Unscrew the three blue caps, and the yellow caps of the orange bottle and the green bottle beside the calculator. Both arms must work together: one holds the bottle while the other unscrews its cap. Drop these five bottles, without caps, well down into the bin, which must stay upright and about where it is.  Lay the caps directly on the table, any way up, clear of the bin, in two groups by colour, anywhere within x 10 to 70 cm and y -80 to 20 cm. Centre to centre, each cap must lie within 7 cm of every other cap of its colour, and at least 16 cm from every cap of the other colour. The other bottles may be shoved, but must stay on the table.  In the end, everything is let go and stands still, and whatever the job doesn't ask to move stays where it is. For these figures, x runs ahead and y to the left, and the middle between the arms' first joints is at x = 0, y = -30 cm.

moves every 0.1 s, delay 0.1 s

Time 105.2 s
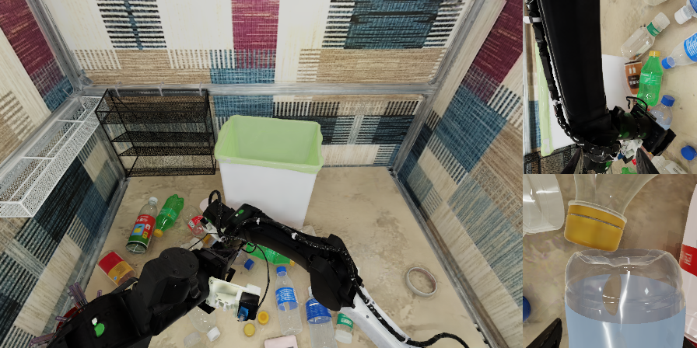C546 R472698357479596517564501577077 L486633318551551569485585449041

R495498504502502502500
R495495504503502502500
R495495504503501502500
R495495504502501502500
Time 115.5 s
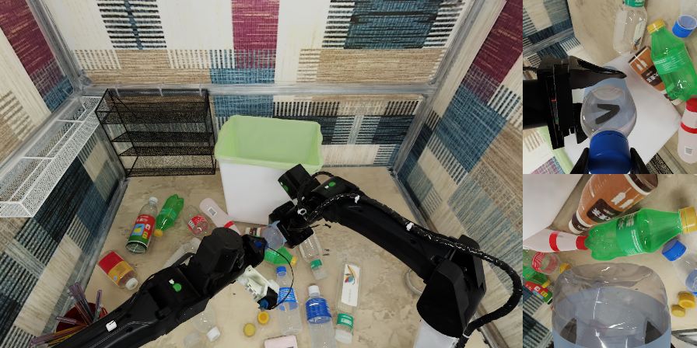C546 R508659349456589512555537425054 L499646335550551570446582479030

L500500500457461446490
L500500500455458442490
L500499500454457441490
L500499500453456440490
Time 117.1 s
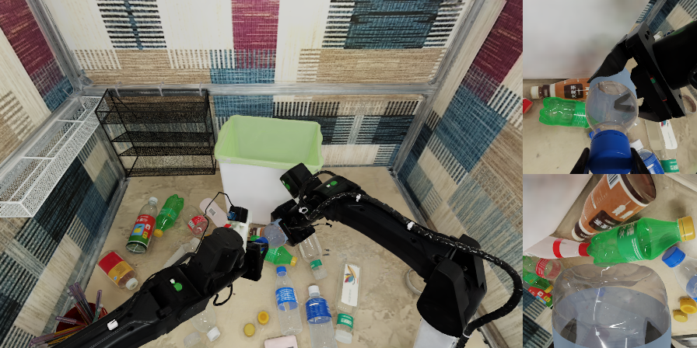C546 R509659351458589515554538425054 L501645335554553566584460463030

R496500496 L498498502
R497500496 L498498502
R497500496 L498498502
R497500496 L498498502
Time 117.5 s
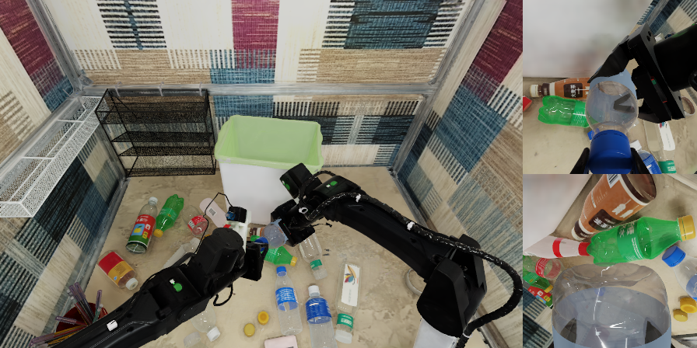C546 R509659351457589515554538425054 L501645335554552566584459464030

R499502498 L491492494
R501503501 L485487486
R503504503 L481484482
R509506509 L481483482
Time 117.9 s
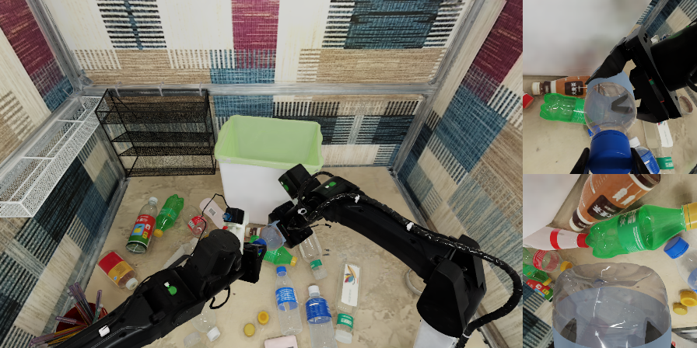C546 R506658348452587510555538426054 L499643332554552566584459464030

R516500517507504495490 L483492492502500506490
R518493521512506494490 L487502499502501510490
R519479525518508495490 L490512504501505515490
R519465528524510496490 L490516507501507519490
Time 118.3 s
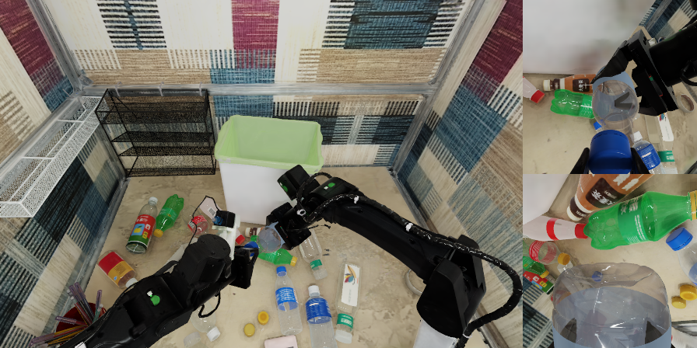C546 R506659347453588509556538427054 L495643330551555567586464465030

R521450531529512497490 L489516508501509520490
R518440530531512500490 L490518506500511521490
R519449530527512499490 L493513502500511516490
R523452533526515499490 L493510501500512515490
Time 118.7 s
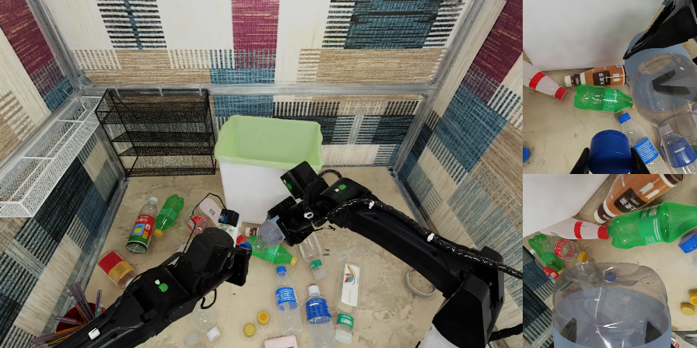C546 R506646348450583527554553435054 L490650334541564565590480462030

R526451533527517499490 L493509501499513515490
R525452531526516500490 L494508501499512513490
R527444528527517502490 L494510500498513514490
R529443527526519502490 L493512499498514514490
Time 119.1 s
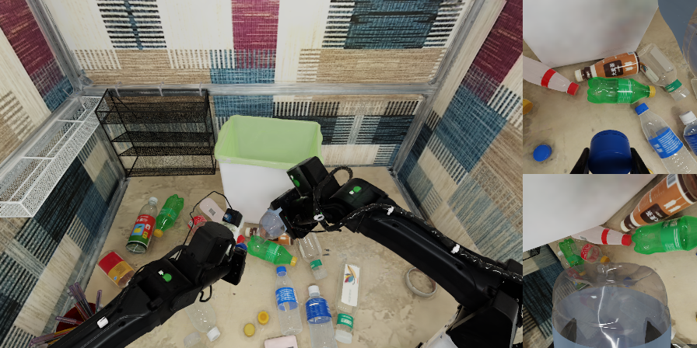C546 R507636350450576542549565442054 L487654335536571561590491456030

R529448527524519502490 L494510500498513513490
R531446525524520503490 L493511499497513513490
R533442524525521504490 L493510499496514513490
R534442522524521505490 L492509499496514512490
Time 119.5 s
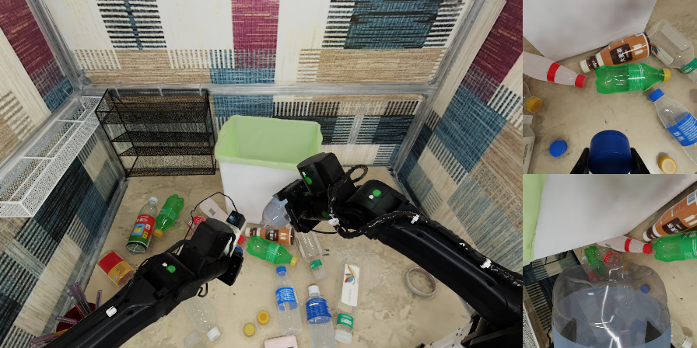C546 R510625351450567555543575449054 L484659336531577556586502449030

R536439520524522506490 L491511498495515512490
R538439519523523507490 L491512497495515511490
R537443519522522507490 L492511496495515510490
R536440524522523508490 L490512496493517511490
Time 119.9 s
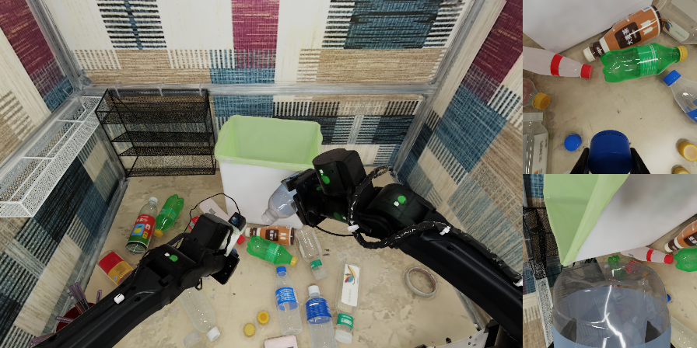C546 R513613350451554568535584458054 L479664337526583549581509442030

R535437529522524509490 L489514496492519512490
R529440541520524508490 L487515495491520512490
R523443550518523508490 L486517493490521512490
R521457548514521506490 L491511491492518508490
